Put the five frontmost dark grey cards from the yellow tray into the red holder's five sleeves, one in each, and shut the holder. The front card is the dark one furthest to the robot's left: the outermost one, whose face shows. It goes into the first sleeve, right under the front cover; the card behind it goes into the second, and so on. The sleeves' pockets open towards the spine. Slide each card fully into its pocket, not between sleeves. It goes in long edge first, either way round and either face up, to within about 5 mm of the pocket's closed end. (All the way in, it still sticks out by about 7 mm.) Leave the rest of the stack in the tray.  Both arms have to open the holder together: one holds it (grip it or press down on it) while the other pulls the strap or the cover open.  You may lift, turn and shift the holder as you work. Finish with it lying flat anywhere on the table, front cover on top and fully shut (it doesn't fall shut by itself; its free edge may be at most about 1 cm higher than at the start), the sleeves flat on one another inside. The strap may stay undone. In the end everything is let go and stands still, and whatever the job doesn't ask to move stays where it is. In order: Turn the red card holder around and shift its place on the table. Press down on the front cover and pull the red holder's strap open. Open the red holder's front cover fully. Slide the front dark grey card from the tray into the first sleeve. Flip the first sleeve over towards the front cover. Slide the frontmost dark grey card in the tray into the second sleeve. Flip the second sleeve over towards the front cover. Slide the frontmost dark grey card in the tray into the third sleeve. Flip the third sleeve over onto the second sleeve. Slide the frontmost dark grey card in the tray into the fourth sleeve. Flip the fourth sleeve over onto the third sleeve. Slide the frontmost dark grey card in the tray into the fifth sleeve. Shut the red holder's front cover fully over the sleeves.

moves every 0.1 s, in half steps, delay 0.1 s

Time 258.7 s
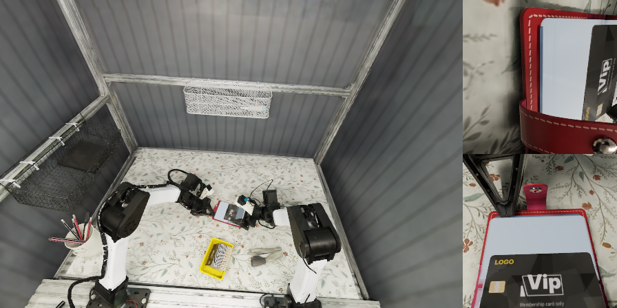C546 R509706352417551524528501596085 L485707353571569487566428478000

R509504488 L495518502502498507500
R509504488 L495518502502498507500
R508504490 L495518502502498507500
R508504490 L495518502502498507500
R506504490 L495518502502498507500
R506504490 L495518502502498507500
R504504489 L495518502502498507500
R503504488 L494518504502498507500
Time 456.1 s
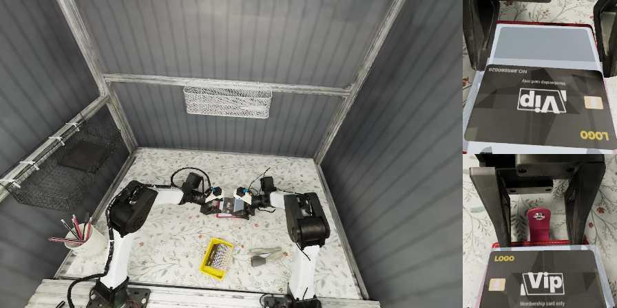C546 R506702360412546507507498600085 L495704362585553498496502400061

R497536490494496500500 L531470486498506493500
R495536490494496500500 L529470486498508493500
R491536490494496500500 L527472487499508491500
R491534490494496500500 L525470486499508491500
R491536490494496500500 L525470486499508491500
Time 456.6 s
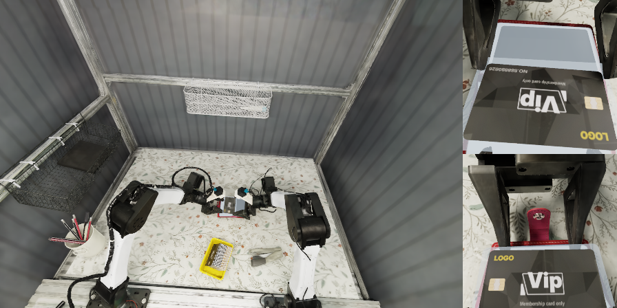C546 R507702360412546507507497600085 L496703362584554498497501400061

R491534490494496500500 L525470486499508491500
R491532490494496500500 L524470488499508491500
R491518494 L523470492502508490500
R491508496 L517472496502506490500
R493500497 L507482498503504493500
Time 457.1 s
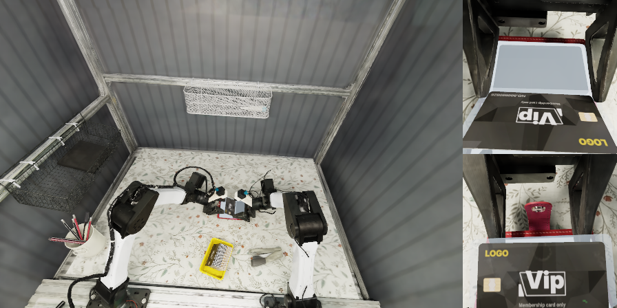C546 R507706359411546505505500600085 L499702361585553496495500400061

R494500498 L497490503
L493494506
L493498508
L493500508
L491500507
